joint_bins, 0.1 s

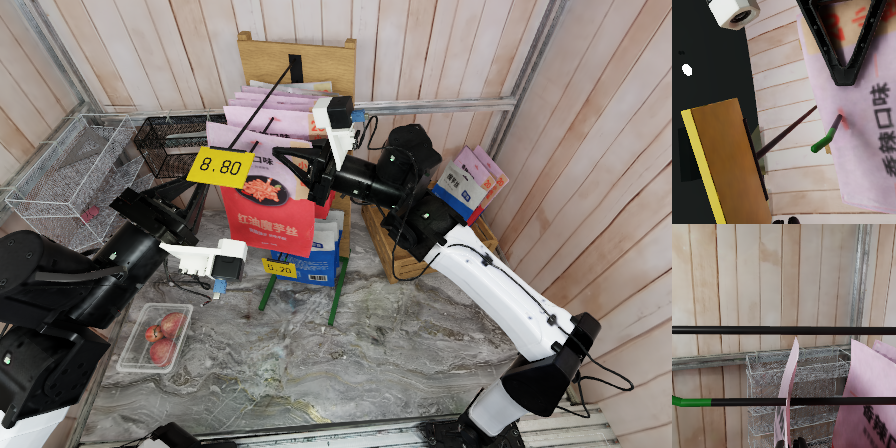R joints 38 91 104 3 -32 7, 317 44 561, 33 92 22, 94 -34 1, 3. L joints -33 55 86 -16 4 109, 233 140 588, 77 -58 26, 40 13 -91, 2. Camera -94 -9 858, 66 -4 -75, -8 -100 -1

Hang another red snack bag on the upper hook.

125 132 131 131 126 130 0 126 127 123 134 125 127 5
